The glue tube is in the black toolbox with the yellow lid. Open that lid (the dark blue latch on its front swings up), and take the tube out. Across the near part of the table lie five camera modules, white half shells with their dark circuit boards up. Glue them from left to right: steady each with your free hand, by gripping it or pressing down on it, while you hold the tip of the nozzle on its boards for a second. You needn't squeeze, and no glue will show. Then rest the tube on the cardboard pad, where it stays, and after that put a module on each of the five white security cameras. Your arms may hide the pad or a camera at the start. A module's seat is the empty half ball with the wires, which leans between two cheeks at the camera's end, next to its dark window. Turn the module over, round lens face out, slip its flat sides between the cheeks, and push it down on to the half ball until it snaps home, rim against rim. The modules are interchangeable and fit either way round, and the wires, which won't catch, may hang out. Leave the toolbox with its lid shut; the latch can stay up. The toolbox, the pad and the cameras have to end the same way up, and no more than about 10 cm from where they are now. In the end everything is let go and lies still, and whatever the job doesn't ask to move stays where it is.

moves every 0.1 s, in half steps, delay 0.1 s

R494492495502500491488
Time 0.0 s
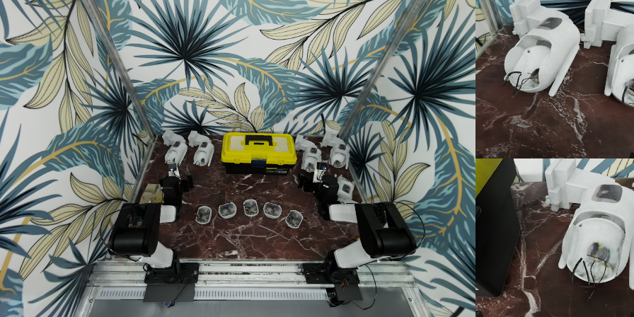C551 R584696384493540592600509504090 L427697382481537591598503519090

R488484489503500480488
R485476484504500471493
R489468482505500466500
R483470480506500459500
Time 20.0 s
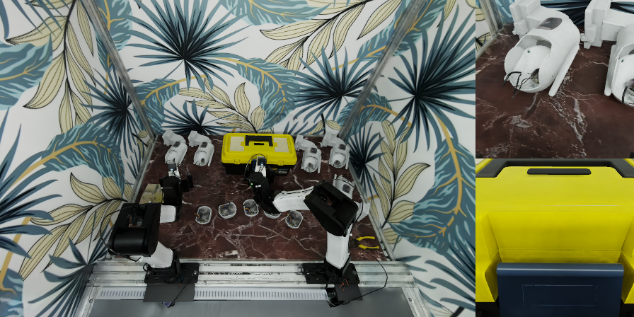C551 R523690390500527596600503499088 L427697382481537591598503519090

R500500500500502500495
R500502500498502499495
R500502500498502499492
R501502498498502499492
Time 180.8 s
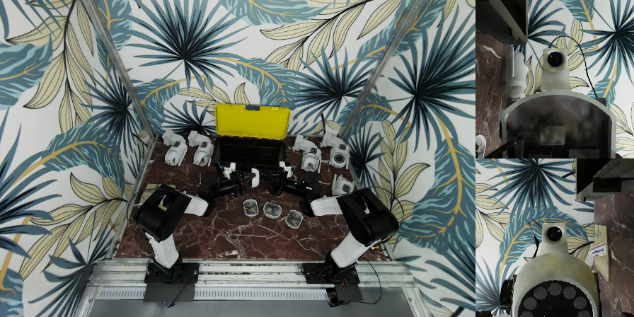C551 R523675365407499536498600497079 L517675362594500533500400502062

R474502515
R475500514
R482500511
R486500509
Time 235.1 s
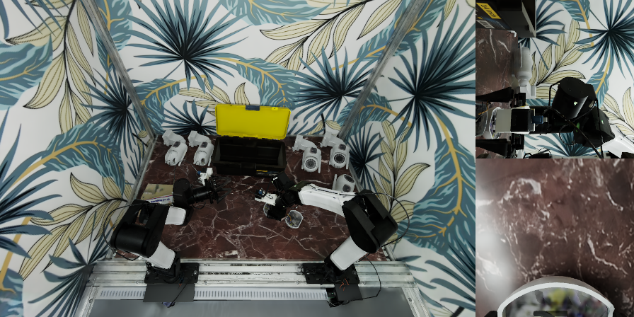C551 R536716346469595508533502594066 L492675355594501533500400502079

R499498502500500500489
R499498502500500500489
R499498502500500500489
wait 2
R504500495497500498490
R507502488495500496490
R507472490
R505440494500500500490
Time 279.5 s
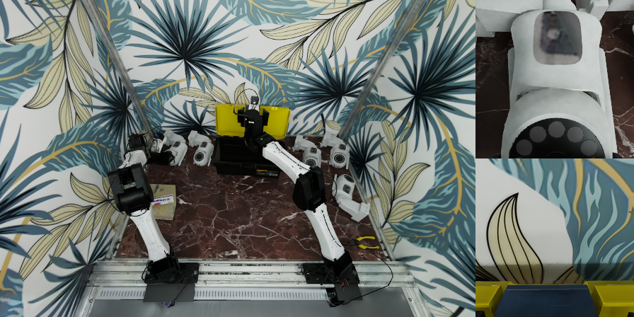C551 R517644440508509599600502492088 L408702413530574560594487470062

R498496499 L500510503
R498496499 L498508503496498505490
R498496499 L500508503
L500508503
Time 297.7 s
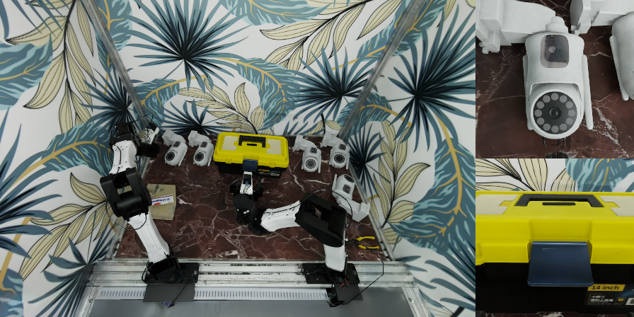C551 R510680368509509599600501491087 L405683408527577558595488471000

R502500487
R504500488
R502500487
R503498490
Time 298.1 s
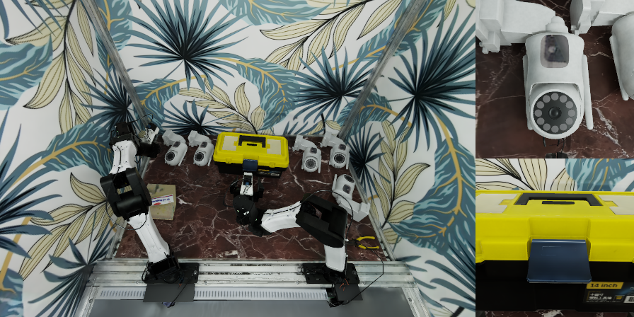C551 R510680368509509599600501491087 L405683408527577558595488471000

R499498494
hold
hold
hold
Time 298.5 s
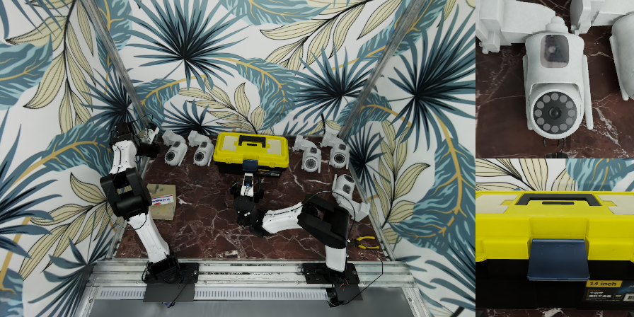C551 R510679367508509599600502492087 L405683408527577558595488471000

L500500500500500500540
L500500500500500500540
L500500500500500500540
L500500500500500500540
L500500500500500500533
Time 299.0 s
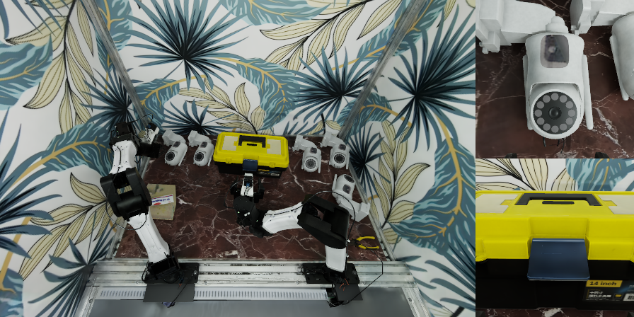C551 R510679367508509599600502492087 L405683408527577558595488471057

L500500500500500500513
hold
hold
hold
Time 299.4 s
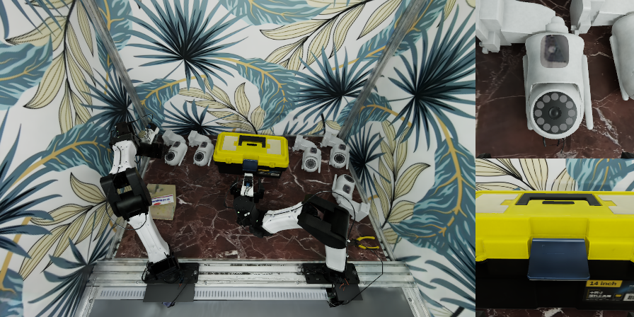C551 R510679367508509599600502492087 L405683408527577558595488471080

hold
hold
hold
hold
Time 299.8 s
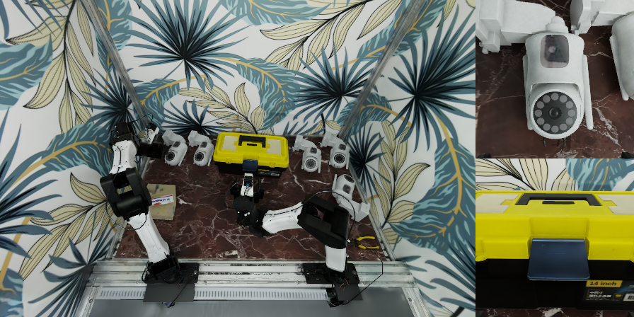C551 R510679367508509599600502492087 L405683408527577558595488471080

hold
hold
hold
hold
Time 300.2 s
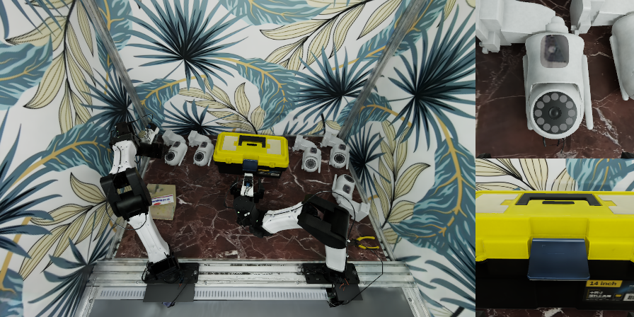C551 R510679367508509599600502492087 L405683408527577558595488471080

hold
hold
hold
hold
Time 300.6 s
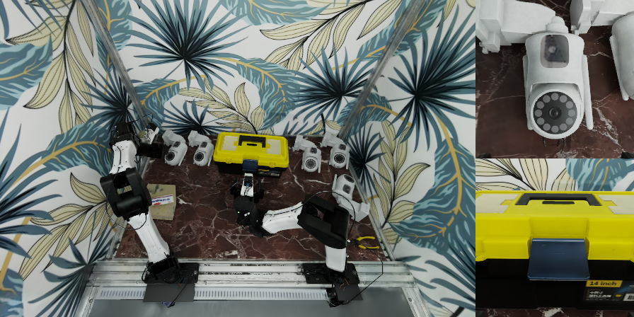C551 R510679367508509599600502492087 L405683408527577558595488471080

done
